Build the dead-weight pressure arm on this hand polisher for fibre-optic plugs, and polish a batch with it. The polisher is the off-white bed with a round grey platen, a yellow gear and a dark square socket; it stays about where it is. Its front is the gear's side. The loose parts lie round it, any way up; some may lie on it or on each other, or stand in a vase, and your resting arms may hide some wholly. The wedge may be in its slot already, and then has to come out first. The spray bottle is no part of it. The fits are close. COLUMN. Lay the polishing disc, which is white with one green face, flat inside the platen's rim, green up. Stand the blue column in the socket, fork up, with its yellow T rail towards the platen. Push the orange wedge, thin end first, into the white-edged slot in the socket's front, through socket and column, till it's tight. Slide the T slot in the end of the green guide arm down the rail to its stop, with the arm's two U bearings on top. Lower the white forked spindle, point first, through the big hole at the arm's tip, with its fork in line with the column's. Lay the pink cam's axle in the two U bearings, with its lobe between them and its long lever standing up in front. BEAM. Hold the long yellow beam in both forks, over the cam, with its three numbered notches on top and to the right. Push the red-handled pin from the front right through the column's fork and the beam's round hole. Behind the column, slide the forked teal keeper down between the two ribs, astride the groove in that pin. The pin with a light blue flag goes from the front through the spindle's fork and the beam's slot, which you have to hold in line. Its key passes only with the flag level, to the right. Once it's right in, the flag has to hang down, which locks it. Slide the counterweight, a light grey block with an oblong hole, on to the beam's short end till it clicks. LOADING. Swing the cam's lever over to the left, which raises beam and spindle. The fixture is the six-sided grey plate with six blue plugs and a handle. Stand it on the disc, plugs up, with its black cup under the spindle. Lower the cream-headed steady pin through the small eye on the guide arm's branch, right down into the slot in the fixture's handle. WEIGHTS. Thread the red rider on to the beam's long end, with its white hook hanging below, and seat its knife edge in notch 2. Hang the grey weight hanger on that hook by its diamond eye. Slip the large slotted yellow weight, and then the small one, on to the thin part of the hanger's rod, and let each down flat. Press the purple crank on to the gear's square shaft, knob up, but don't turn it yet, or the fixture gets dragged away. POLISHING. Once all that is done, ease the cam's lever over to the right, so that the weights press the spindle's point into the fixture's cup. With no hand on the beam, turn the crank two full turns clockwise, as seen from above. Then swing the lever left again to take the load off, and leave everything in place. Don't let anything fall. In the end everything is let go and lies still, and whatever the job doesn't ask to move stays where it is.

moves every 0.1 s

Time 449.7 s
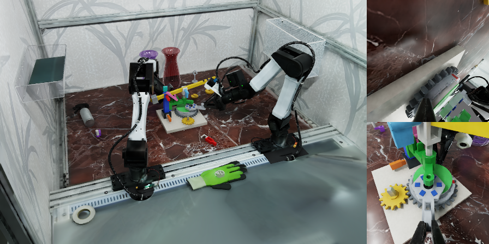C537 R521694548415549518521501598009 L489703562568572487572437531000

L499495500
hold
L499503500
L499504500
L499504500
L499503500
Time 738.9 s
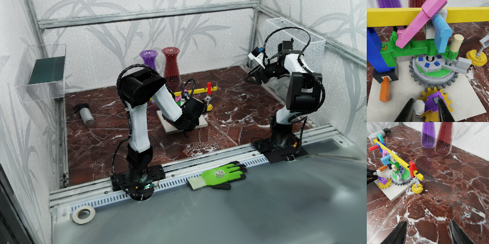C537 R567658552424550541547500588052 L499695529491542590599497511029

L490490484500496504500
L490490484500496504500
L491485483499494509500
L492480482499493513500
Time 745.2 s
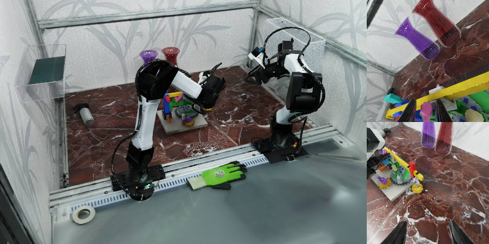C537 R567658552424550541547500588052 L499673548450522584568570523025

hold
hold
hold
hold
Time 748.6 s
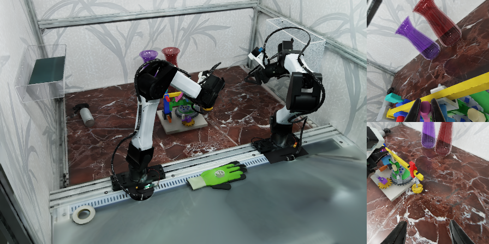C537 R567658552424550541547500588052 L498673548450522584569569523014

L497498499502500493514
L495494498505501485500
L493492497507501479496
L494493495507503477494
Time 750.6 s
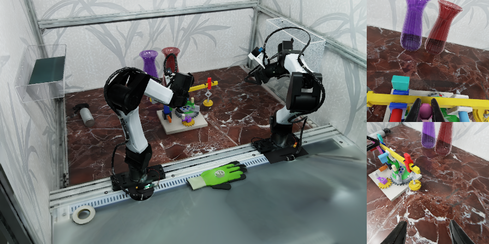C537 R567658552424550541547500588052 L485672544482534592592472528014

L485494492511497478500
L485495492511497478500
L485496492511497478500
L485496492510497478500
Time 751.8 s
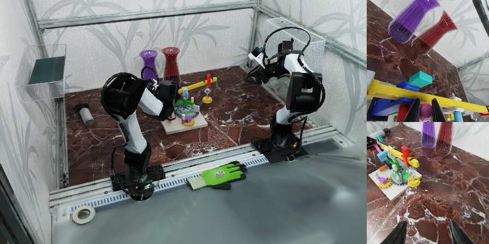C537 R567658552424550541547500588052 L481673542499524597569430518016

L484502494503493491507
L484502494503493492500
L484503494502493493500
L484503494502492494500
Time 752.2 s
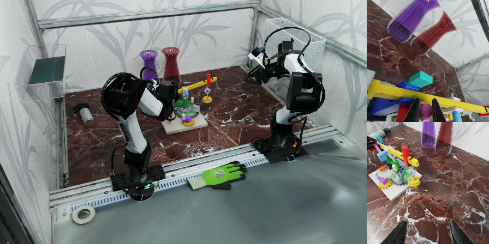C537 R567658552424550541547500588052 L481673542499523597567428518016

L484503494502492494500
L484503494502492495500
L484503494502492495500
L484503494502492495500
L484503494502492495500
L484503494502493495500
L484503494502493495500
L484503494502493495500
L488502496500493501514
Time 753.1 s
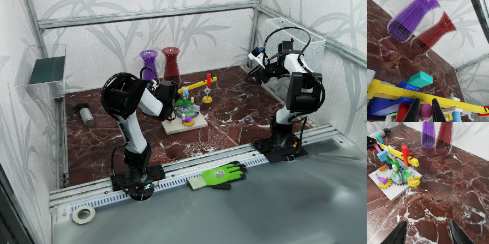C537 R567658552424550541547500588052 L481673542500522597565426517018

L492501498499493506500
L491503497498493508496
L494509497495494513494
L502506498495498514494
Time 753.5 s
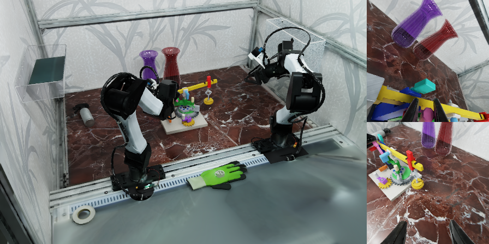C537 R567658552424550541547500588052 L479672543493522597566428521020

L507504500495500515500
L507503498496501512500
L505502496497501510500
L504500495497501508500
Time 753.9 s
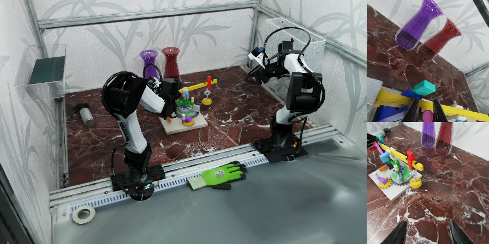C537 R567658552424550541547500588052 L479672543489524596572435525019

L503500494498501508500
L502499493498500508500
L502498493498500507500
L502497493499501506500
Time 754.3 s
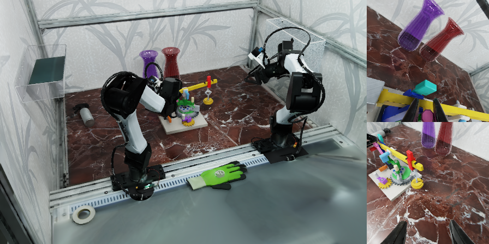C537 R567658552424550541547500588052 L479672543487526596574438527019

L503497494499501505500
L503497494500501504500
L503497495500501503500
L503497495500501503500
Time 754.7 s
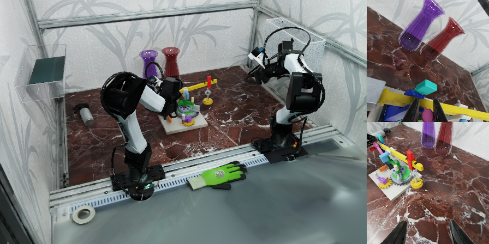C537 R567658552424550541547500588052 L479672543486526595575440527019

L503497495501501503500
L503497496
L503498497
L502498498
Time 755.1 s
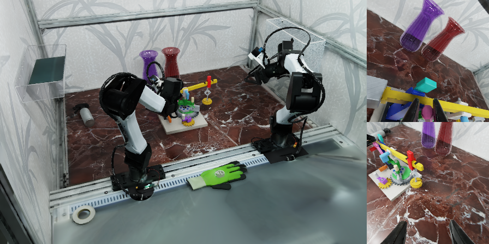C537 R567658552424550541547500588052 L479672542485526595577443528018

L502498499
L502498500
L502499501
L502499501
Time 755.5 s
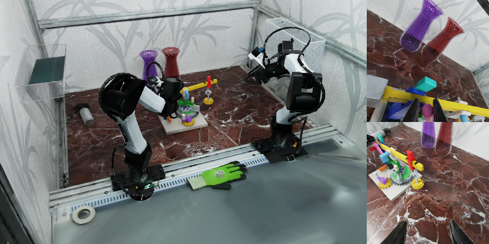C537 R567658552424550541547500588052 L479672541485526596577443527018

L502499501
L502499501
L502499501
L502500501
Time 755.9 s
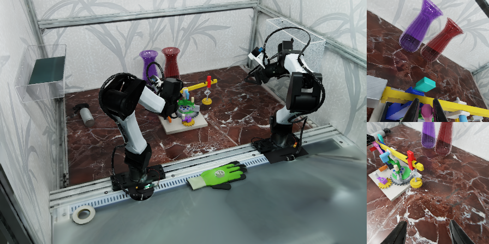C537 R567658552424550541547500588052 L479671541486525596577442527018

hold
hold
hold
hold
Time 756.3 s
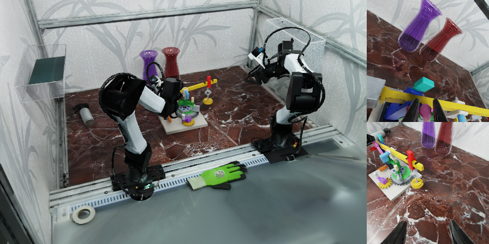C537 R567658552424550541547500588052 L479671541487525596577442526018

hold
hold
hold
hold
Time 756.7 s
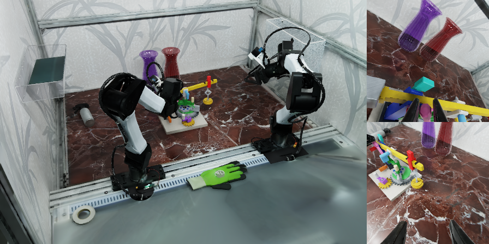C537 R567658552424550541547500588052 L479671542487525596577442526018

hold
hold
hold
hold
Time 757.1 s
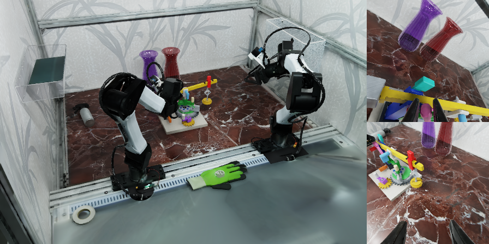C537 R567658552424550541547500588052 L479671542487525596577442526018

hold
hold
hold
hold
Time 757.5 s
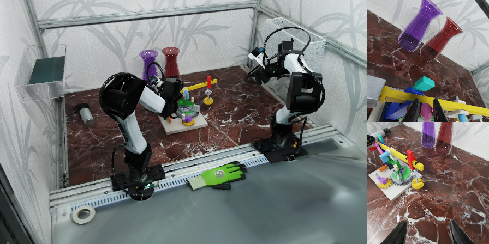C537 R567658552424550541547500588052 L479671542487525596577442526018

hold
hold
hold
hold
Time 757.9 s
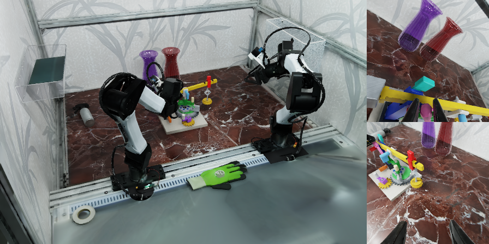C537 R567658552424550541547500588052 L479671542487525596577442526018

hold
hold
hold
hold
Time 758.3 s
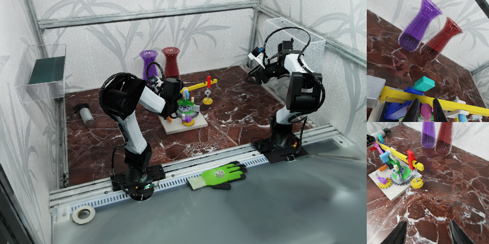C537 R567658552424550541547500588052 L479671542487525596577442526018

hold
hold
hold
hold
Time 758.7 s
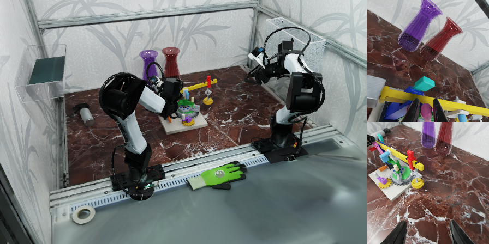C537 R567658552424550541547500588052 L479671542487525596577442526018

hold
hold
hold
hold
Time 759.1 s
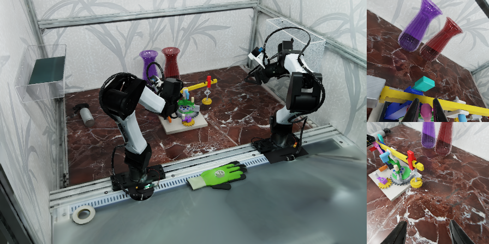C537 R567658552424550541547500588052 L479671542487525596577442526018

hold
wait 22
L501501500500499498500
L502503500500497497500
L500503499501497495500
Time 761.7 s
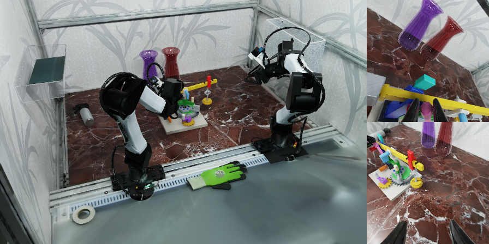C537 R567658552424550541547500588052 L480673541486526596576441527018

L497501500502497494500
L494499500503498493500
L495500499503499493500
L495503498503499493495
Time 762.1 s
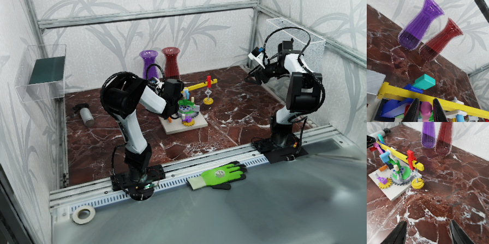C537 R567658552424550541547500588052 L480672542486525596573437527018

L495504498503500493495
L495504498503500493494
L494505498502500493495
L494505498502499493495
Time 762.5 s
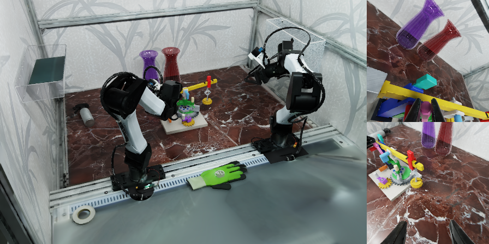C537 R567658552424550541547500588052 L479673541488523597568431524014

L494505498501499494495
L495504498501499496507
L495504498501499497500
L496504498
